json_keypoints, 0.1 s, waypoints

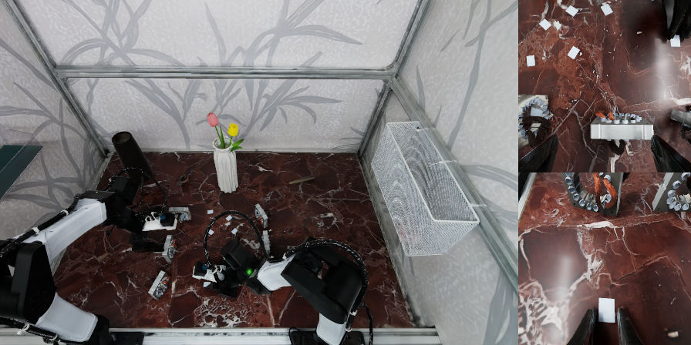R 166 35 14, 2 75 -67, 100 -3 0, 24. L 287 187 93, 4 -51 -86, -100 2 -6, 86. Camera -102 -110 867, 64 -1 -76, 0 -100 1
{"right": {"points": [163.4, -54.7, 93.9, 143.7, 35.3, 14.0, 187.4, 34.1, 13.8]}, "left": {"points": [281.9, 248.6, 195.9, 233.8, 188.0, 89.8, 340.1, 186.2, 96.2]}}

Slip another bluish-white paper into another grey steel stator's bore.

{"right": {"points": [163.6, -54.2, 93.0, 143.8, 35.1, 12.2, 188.5, 33.8, 12.2]}, "left": {"points": [271.2, 247.4, 203.3, 215.5, 184.0, 102.4, 323.2, 182.0, 101.7]}}
